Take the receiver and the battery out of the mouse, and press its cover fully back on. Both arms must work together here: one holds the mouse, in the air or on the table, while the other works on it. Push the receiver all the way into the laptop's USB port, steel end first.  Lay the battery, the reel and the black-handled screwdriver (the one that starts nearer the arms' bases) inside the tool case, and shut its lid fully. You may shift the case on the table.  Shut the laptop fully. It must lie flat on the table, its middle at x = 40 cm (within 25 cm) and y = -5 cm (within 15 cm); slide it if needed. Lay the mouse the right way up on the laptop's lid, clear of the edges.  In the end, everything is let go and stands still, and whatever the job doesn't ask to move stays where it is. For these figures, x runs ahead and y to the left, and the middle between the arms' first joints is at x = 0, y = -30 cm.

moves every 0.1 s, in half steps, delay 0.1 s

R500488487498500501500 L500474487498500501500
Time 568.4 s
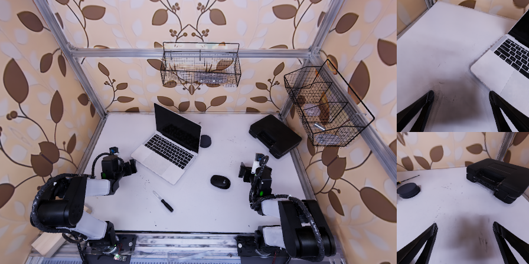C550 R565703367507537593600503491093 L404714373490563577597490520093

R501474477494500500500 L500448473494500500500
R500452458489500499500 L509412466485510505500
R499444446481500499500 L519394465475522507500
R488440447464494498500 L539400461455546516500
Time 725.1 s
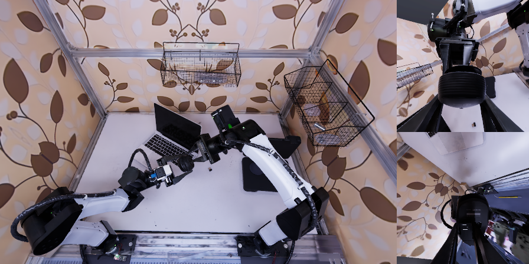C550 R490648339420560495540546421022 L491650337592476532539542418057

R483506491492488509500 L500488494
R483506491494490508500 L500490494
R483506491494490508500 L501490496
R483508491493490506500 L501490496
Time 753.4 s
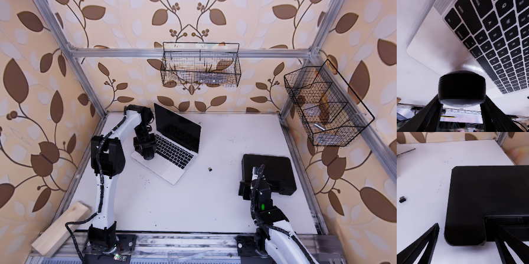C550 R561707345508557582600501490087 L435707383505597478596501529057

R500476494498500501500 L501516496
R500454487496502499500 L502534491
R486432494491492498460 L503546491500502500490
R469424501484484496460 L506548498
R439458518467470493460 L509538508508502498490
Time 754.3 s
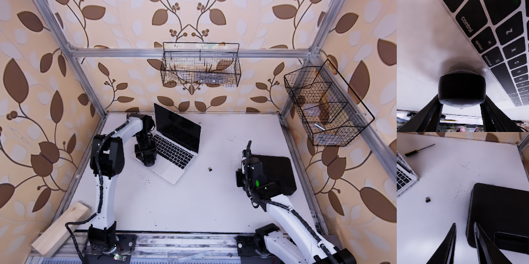C550 R545696355494574567599495515028 L434717379505597475596503529057

R371548551457450496500 L504528513504502501490
R369566545457452496500 L505528515
R373582536457454496500 L506526515
R403576518465464496500 L506526515
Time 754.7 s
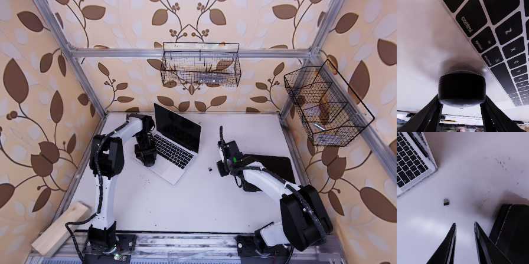C550 R524706366483586548592497538028 L434717379505597475596502529057

R431562506474476495500 L506526515
R464532492482486497500 L506526515
R482516489487492500500 L506526515
R491508484489496499500 L504526513
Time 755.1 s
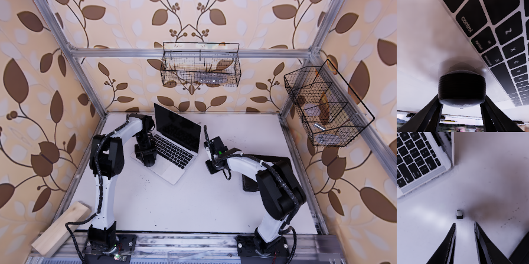C550 R516713368480590539588499547028 L434717379505597475596502529057

R495510485489496499500 L501524512
R497510484489498499500 L501524510
R495510485491498498500 L501524510
R498510486491498498500 L501524512
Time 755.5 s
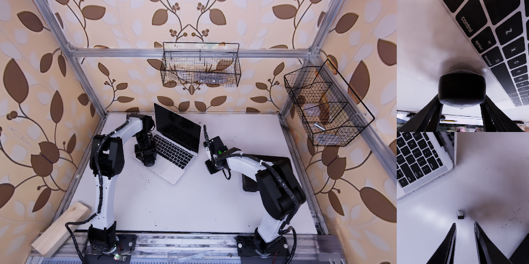C550 R516713368480590538588500547028 L434717379505597475596503529057

R497508488493498498500 L501524510
R498504492 L501524510
L501524510
L501524510
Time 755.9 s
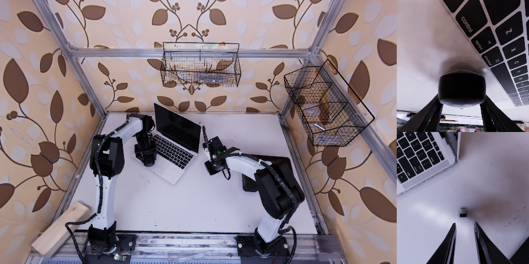C550 R515714366480592535588501548028 L434717379505597475596503529057

L501524510
L501524510
L501524510
R499512502501502502500 L501524510
R497522503501504502500 L501524512
R496526501 L501524510
R496528499500506500500 L501524510
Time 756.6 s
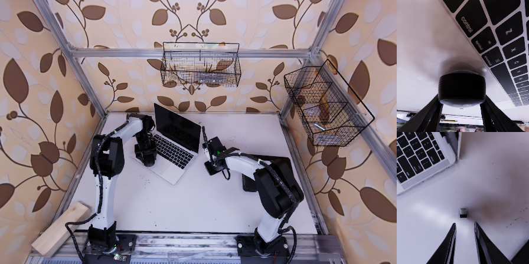C550 R515715367480592535588501548028 L434717379505597475596503529057

R499528496500506500500 L501524510
R501530496500506500500 L501524510
R505526496500506500500 L501524510
R505524496 L501524510
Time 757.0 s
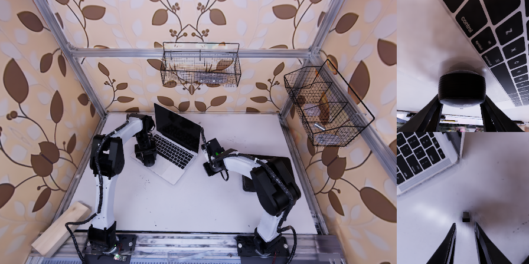C550 R514718366480592535588501547028 L434717379505597475596503529057

R506524498 L501524510
R505524496 L501524510
R507528496 L501524510
R507522496 L501524510
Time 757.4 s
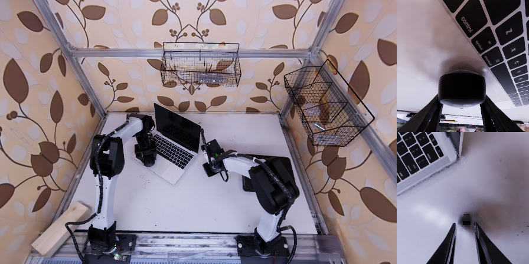C550 R513720367480592535588502547028 L434717379505597475596503529057

R507518496 L501524510
R507514496 L501524510
R507512496 L501524510
R508514493 L501524510
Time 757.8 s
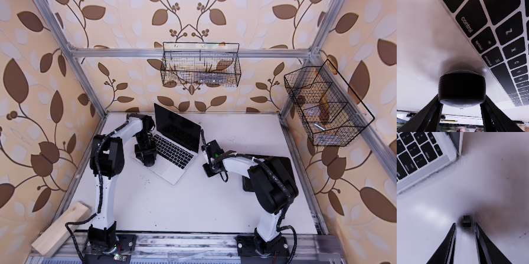C550 R513720367479591535588502547028 L434717379505597475596503529057

R508514493 L501524510
R508512493 L501524510
R506506498 L501524510
L501524510
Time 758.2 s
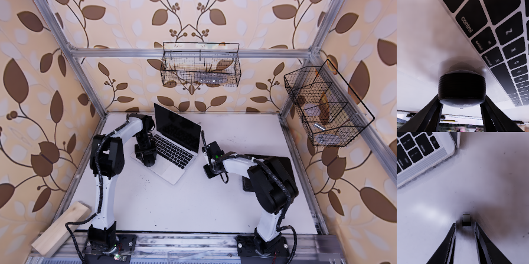C550 R514722366480592535589502546028 L434717379505597475596503529057

L501524510
L501524510
L501524510
L501524510
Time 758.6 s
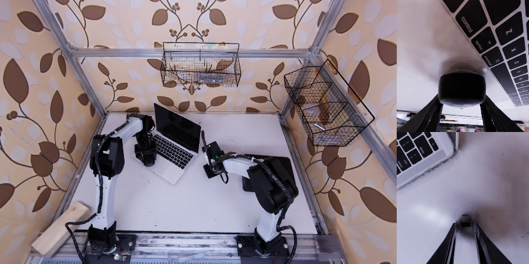C550 R514722366480591536589501546028 L434717379505597475596503529057

R501502498499500498492 L501524510
R501502498499500498492 L501524510
R502500499499500498485 L501524510
R504502499499500498487 L501524510
R504502499499500498490 L501524510
